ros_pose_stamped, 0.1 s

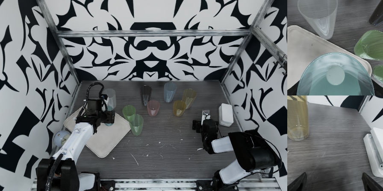R 361 -319 49, 86 -25 -45, -17 -96 22, 90. L 354 271 141, 65 -11 -75, -15 -99 1, 77. Camera -118 66 894, 63 -1 -78, 0 -100 0
right_pose: {position: {x: 0.3607, y: -0.3187, z: 0.0493}, orientation: {x: 0.851, y: -0.016, z: 0.506, w: 0.137}}
right_gripper: {position: 0.0900}
left_pose: {position: {x: 0.3542, y: 0.2712, z: 0.1406}, orientation: {x: 0.934, y: -0.071, z: 0.349, w: 0.030}}
left_gripper: {position: 0.0772}

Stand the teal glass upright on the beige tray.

right_pose: {position: {x: 0.3607, y: -0.3187, z: 0.0494}, orientation: {x: 0.851, y: -0.016, z: 0.506, w: 0.137}}
left_pose: {position: {x: 0.3689, y: 0.2743, z: 0.1206}, orientation: {x: 0.922, y: -0.038, z: 0.385, w: 0.015}}
left_gripper: {position: 0.0563}
